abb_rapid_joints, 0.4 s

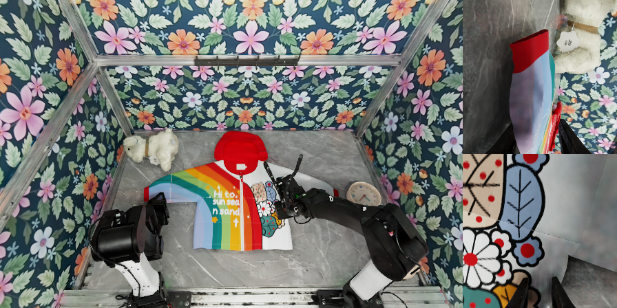R joints 33 97 54 -27 6 17, 307 -129 26, 34 9 -94, 26 -97 0, 25. L joints 10 102 11 70 9 -88, 350 345 39, 93 2 -37, 37 2 93, 42. Camera -94 77 902, 61 -1 -79, -1 -100 0
T_ROB_R: MoveAbsJ [33.2,96.7,53.6,-26.7,6.3,16.7], vmax, fine, tool0;
T_ROB_R: g_MoveTo 24.8;
T_ROB_L: MoveAbsJ [10.4,101.9,10.6,70.1,8.9,-87.7], vmax, fine, tool0;
T_ROB_L: g_MoveTo 42.0;

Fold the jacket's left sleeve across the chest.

T_ROB_R: MoveAbsJ [33.2,96.7,53.6,-26.7,6.3,16.6], vmax, fine, tool0;
T_ROB_R: g_MoveTo 0.0;
T_ROB_L: MoveAbsJ [10.3,101.9,10.7,78.1,9.8,-88.2], vmax, fine, tool0;
T_ROB_L: g_MoveTo 41.1;
